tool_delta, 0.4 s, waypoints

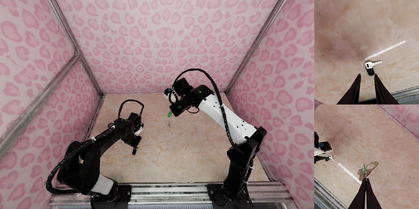R 89 562 422, -30 89 34, 75 0 66, 2. L -152 743 298, 3 100 3, 90 -1 -44, 30. Camera 800, -1 77 64, 100 1 0

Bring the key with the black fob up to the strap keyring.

R490495507501494498498 L501501503500496500499
